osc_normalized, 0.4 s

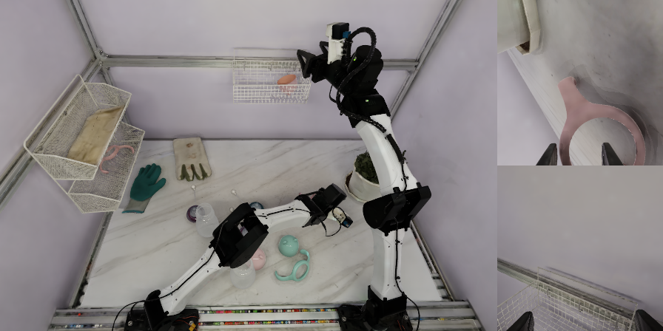R 583 -121 519, 86 48 14, 48 -88 8, 77. L 382 -223 56, 67 -37 -64, -43 51 -75, 32. Camera -143 82 870, 65 -3 -76, -2 -100 2

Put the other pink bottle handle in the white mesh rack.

[0.000, 0.000, 0.000, 0.000, 0.000, 0.000, -0.63, 0.037, -0.018, -0.037, -0.008, -0.004, -0.007, 0.31]
